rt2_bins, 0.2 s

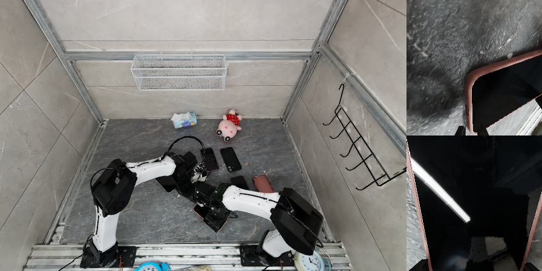R 133 -125 24, -1 -1 -100, 77 -64 0, 71. L 214 -21 34, -37 -39 -84, -55 -64 54, 12. Camera -117 -57 888, 64 -1 -77, -1 -100 0

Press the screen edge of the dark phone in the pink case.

0 128 128 128 127 128 128 56 128 127 126 128 128 128 224
